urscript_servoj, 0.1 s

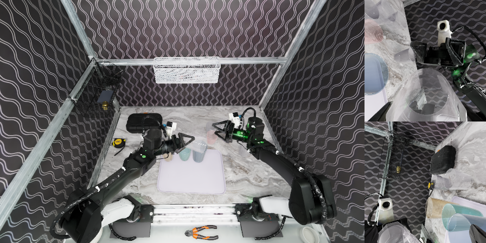R joints 9 75 46 11 -52 58, 339 -116 251, 45 87 -20, 16 -30 -94, 93. L joints -33 66 41 10 36 -65, 259 26 268, 36 -91 -20, -19 -28 94, 70. Camera -123 58 881, 63 0 -77, -1 -100 -1
servoj([0.1642, 1.3151, 0.7954, 0.1884, -0.9054, 1.0143]) # right
rq_move(3) # right
servoj([-0.5713, 1.1452, 0.7219, 0.1800, 0.6230, -1.1406]) # left
rq_move(65) # left

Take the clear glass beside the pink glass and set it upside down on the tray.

servoj([0.1027, 1.3685, 0.8963, -0.1511, -0.9501, 0.6426]) # right
rq_move(0) # right
servoj([-0.6814, 1.1248, 0.7620, -0.0262, 0.4840, -0.9815]) # left
rq_move(77) # left
